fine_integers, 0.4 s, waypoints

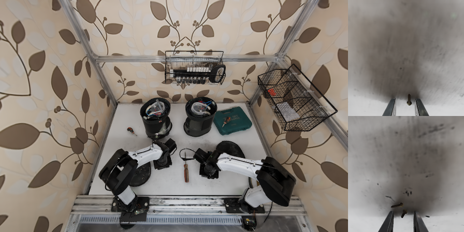R 153 -123 14, 0 0 -100, -20 -98 0, 22. L 202 139 13, -2 1 -100, 27 -96 -2, 22. Camera -97 55 909, 61 2 -79, 1 -100 -2
15276,-12318,1382,31246,-3146,-53,2160,20209,13866,1330,-30990,-4223,275,2210

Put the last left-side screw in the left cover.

15344,-12275,1300,31272,-3026,-3,1182,20599,13674,1207,-31042,-4289,95,1192
